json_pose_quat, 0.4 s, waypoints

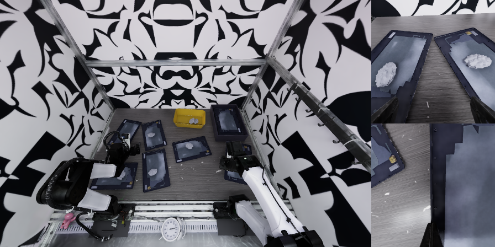R 207 -287 103, 33 -1 -94, -24 -97 -8, 2. L 374 295 52, 88 -3 -47, -4 -100 -2, 94. Camera -49 -55 801, 62 -1 -78, -1 -100 1
{"right": {"position": [0.207, -0.287, 0.103], "rotation": [0.019, -0.978, 0.126, -0.166], "gripper": 0.002}, "left": {"position": [0.374, 0.295, 0.052], "rotation": [0.001, 0.857, -0.024, 0.515], "gripper": 0.094}}

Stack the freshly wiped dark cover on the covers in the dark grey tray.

{"right": {"position": [0.237, -0.289, 0.158], "rotation": [0.020, -0.977, 0.124, -0.171], "gripper": 0.000}}
